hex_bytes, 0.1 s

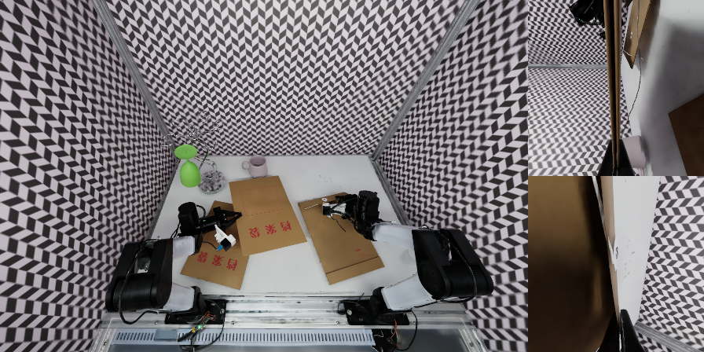R 329 728 453, -20 53 83, -11 -85 51, 2. L -105 667 339, 93 11 36, -9 99 -8, 2. Camera 798, -1 78 63, 100 1 0

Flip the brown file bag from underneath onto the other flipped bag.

800800800800800800FFF800800800800800800FFF
